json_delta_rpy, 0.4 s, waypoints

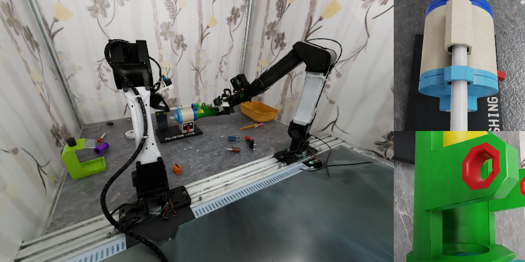R 388 -123 106, 63 52 -57, 68 -2 73, 56. L 397 153 157, 0 -71 -70, -100 0 0, 20. Camera -328 326 430, 80 -37 -48, -42 -91 0

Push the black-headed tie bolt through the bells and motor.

{"right": {"position": {"x": -8.6, "y": 19.4, "z": 9.9}, "rotation": {"roll": 2.2, "pitch": -1.8, "yaw": 4.6}, "grip": 0.16}, "left": {"position": {"x": 1.9, "y": -5.3, "z": 0.0}, "rotation": {"roll": 0.4, "pitch": -0.2, "yaw": -0.3}, "grip": 0.00}}
